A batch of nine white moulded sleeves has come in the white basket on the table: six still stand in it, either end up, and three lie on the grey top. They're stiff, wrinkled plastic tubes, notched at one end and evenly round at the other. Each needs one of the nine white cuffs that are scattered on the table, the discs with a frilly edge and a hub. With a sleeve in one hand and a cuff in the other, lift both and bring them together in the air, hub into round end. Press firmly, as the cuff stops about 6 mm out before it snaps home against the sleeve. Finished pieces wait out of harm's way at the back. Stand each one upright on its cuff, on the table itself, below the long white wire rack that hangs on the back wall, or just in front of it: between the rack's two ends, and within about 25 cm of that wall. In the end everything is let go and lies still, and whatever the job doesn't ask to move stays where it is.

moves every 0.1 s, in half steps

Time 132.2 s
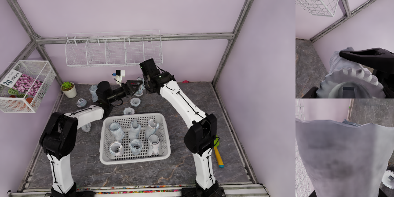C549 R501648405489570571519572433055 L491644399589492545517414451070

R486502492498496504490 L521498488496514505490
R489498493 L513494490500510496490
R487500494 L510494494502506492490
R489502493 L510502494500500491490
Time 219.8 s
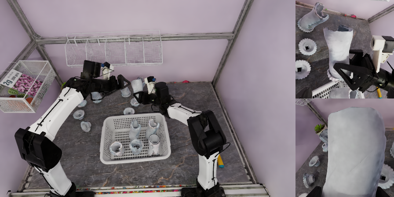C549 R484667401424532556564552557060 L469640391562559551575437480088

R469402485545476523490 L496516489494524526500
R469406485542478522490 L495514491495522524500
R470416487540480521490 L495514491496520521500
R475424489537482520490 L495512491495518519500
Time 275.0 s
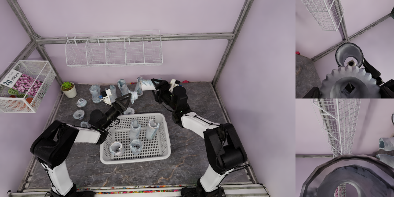C549 R505644399437500578500600500056 L477649383567472568514414451069

L500504500
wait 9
L501508511496500505490
L502512524491500508490
L502492545492500509490
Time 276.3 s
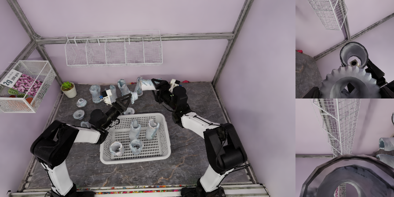C549 R505644399437500578500600500056 L477651385567475570515412454069

L500464564496498509490
L506448556503498505490
L514454540506500503490
L520478519505502504490
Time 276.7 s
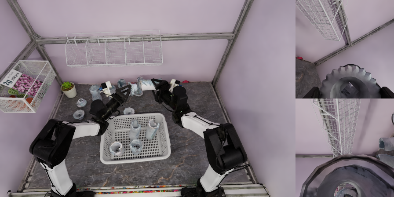C549 R505644399437500578500600500056 L477644393566475571516413454069

L521488509505502504490
L517496506505502504490
L513498506505502504490
L514494504505502504490
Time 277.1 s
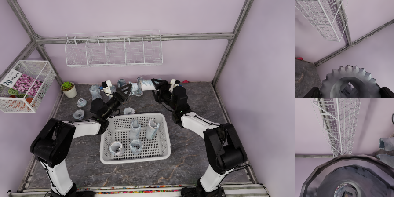C549 R505644399437500578500600500056 L477644394566476571517413455069

L513492502505502504490
L513490502506502503490
L512488500506502503490
L512490500505502502490
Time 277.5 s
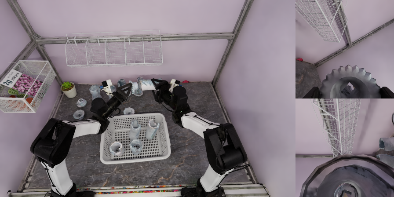C549 R505644399437500578500600500056 L478643394566475571518413453069

L508496498
L506502499
hold
hold
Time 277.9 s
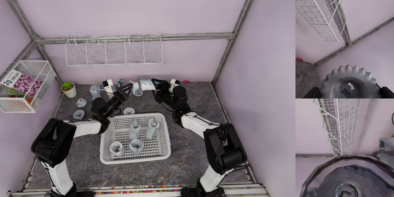C549 R505644399437500578500600500056 L478643394566475570518414453069

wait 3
L504496500
L508496502498502501490
L511496503
L509500504
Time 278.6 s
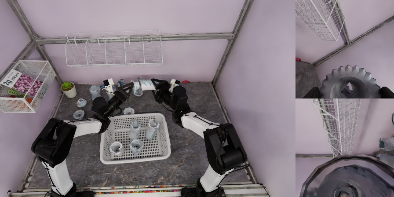C549 R505644399437500578500600500056 L480642394567475570517414452069

L510506506
L513508506
L516508507
L517508509
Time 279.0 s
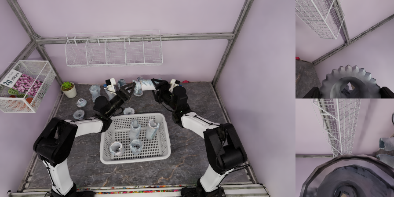C549 R505644399437500578500600500056 L482642395568475569517414452069

L519506510
L526506509498500501490
L526506509498504501490
L526508506498506501490
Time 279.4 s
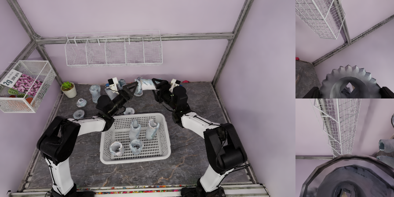C549 R506644399439500579500600500056 L485642396568475569517414452069

R496502498 L527508503498508501490
R493502495 L523510501497508502490
R489502493500494500490 L525510500497508502490
R488502491500492500490 L528510500497508502490
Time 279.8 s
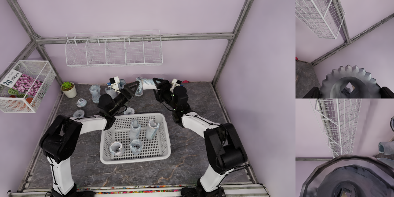C549 R507644400440500580500600500056 L487642398569475568517414451069

R488502491500492500490 L531510501497508502490
R485502490500492500490 L530510499497508502490
R481502488500492500490 L526510497497506502490
R480502489500490500490 L523510496497506502490
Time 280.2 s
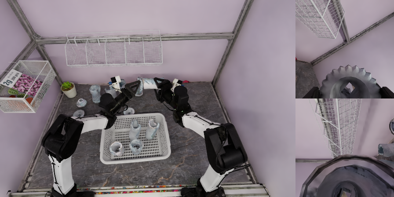C549 R508644401441500581500600500056 L488642398570475567516414451069

R480502489500490500490 L522510494496506500490
R481500488500490500490 L522508494496506500490
R481500488500490500490 L521508493496506500490
R481498488503490501490 L521506493496506500490
R481498488501490502490 L519506494496506500490
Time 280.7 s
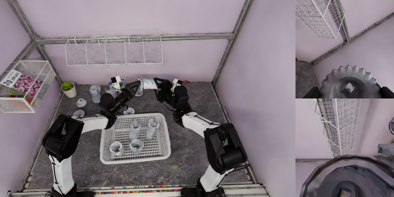C549 R508644401441500581500600500056 L488643399570475567516414451069

R481498488500490500490 L519506494497506502490
R481500488500490500490 L519508494496506500490
R481500488500490500490 L519508494496506500490
R481500488500490500490 L519508494496506500490
R481500488500490500490 L518508492496506500490
